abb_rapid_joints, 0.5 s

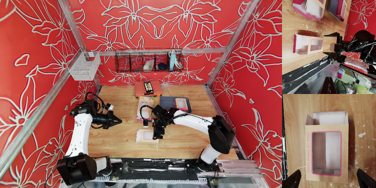R joints 47 95 66 -46 -18 -33, 201 -16 87, -7 41 -91, 99 -11 -12, 93. L joints 9 72 70 -87 55 -3, 208 197 250, 14 -81 -57, 12 -56 82, 0. Camera -135 55 868, 67 1 -74, -3 -100 -4
T_ROB_R: MoveAbsJ [46.7,95.2,65.7,-45.8,-18.3,-33.4], vmax, fine, tool0;
T_ROB_R: g_MoveTo 93.4;
T_ROB_L: MoveAbsJ [8.8,71.9,70.4,-87.0,54.6,-3.4], vmax, fine, tool0;
T_ROB_L: g_MoveTo 0.0;

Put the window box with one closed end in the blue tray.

T_ROB_R: MoveAbsJ [47.8,97.3,65.5,-43.5,-17.9,-31.8], vmax, fine, tool0;
T_ROB_L: MoveAbsJ [8.8,71.9,70.4,-87.0,55.0,-3.4], vmax, fine, tool0;
